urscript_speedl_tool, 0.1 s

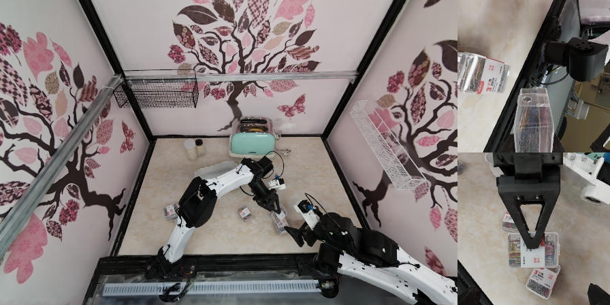R 237 691 252, -54 60 58, 73 0 68, 93. L 182 738 306, 58 58 -58, 40 -82 -42, 24. Camera 886, -1 76 65, 100 1 0

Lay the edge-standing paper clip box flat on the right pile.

speedl(in_tool([-0.008, 0.009, 0.101, 0.00, 0.00, 0.00]), a=5) # right
rq_move(0) # right
speedl(in_tool([0.000, 0.000, 0.000, 0.00, 0.00, 0.00]), a=5) # left
rq_move(219) # left
